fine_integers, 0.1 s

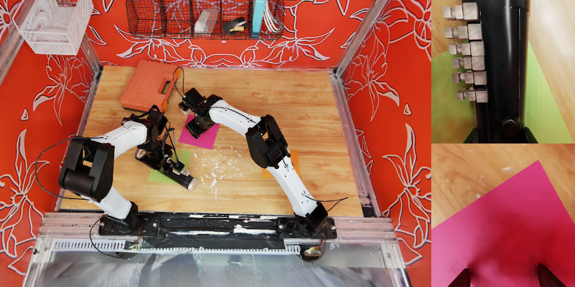R 392 85 15, 22 21 -95, 71 -70 0, 57. L 217 204 33, -9 -17 -98, -85 53 -1, 39. Camera -180 11 937, 48 0 -88, 1 -100 1
39180,8548,1531,-27644,-11548,-4336,5731,21699,20434,3340,14348,-26005,1576,3869

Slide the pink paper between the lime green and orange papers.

40018,8577,1047,-27459,-11569,-4595,5676,21343,20528,2441,14379,-25886,1302,1773
